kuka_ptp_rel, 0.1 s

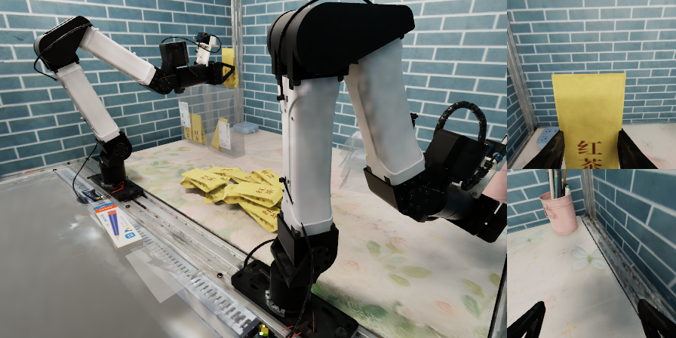R joints -32 86 22 42 -15 0, 347 -468 96, 89 -26 -37, -31 -95 -10, 92. L joints -6 70 35 41 -4 2, 400 268 303, 99 -4 11, -4 -100 -2, 52. Camera -292 -502 377, 67 63 -39, 68 -73 0

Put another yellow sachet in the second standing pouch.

L: PTP_REL {A1 -0.52, A2 -0.05, A3 -0.87, A4 -0.06, A5 -0.23, A6 -0.07}
L: GRIP(39.2)
